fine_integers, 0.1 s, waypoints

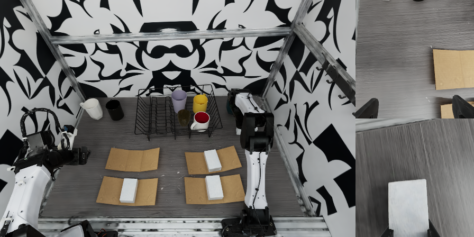R 450 -437 51, -11 -48 -87, -98 22 0, 31. L 311 353 181, 60 -9 -79, -14 -99 0, 79. Camera -101 -44 868, 62 -3 -78, -9 -100 -3
44992,-43689,5086,16916,-21067,4456,3148,31056,35263,18067,29225,-2045,9968,7889

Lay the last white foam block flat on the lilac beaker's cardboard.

45049,-43608,5313,16979,-21063,4534,2611,31010,35357,18002,29378,-2005,9962,7896
